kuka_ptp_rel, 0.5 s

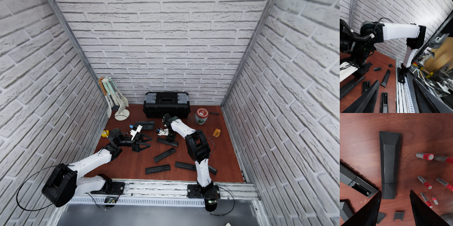R joints 32 117 90 -58 -1 -50, 348 -91 58, 6 6 -100, 99 -16 5, 59. L joints -24 70 31 38 64 -29, 208 34 263, 0 -100 -1, -86 0 51, 70. Camera -112 -102 932, 63 2 -77, 3 -100 -1

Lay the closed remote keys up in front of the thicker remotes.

R: PTP_REL {A1 -0.08, A2 -0.01, A3 -0.62, A4 0.83, A5 -0.18, A6 0.06}
R: GRIP(59.9)
L: GRIP(70.0)
